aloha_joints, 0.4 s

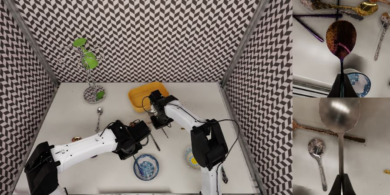R joints 28 114 91 -57 2 4, 373 -115 70, 15 4 -99, 40 -92 3, 6. L joints -56 100 79 -61 -8 -84, 218 30 107, 19 -3 -98, 47 -88 12, 4. Camera -88 -41 889, 62 0 -78, 0 -100 0
[-0.980, 1.737, 1.373, -1.064, -0.146, -1.458, 0.04, 0.484, 1.998, 1.593, -0.997, 0.040, 0.064, 0.06]

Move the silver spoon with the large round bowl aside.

[-1.101, 1.958, 1.667, -1.130, -0.167, -1.469, 0.00, 0.313, 1.942, 1.473, -0.841, -0.006, -0.086, 0.00]
